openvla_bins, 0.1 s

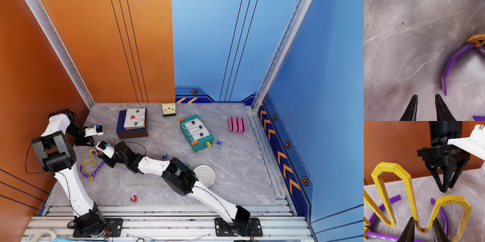R -425 176 906, -94 -7 33, 27 -75 61, 23. L -513 126 974, 24 57 79, 34 71 -61, 23. Camera 879, 0 -65 -76

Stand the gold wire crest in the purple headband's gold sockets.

128 129 128 128 129 128 49 128 128 128 128 128 128 66
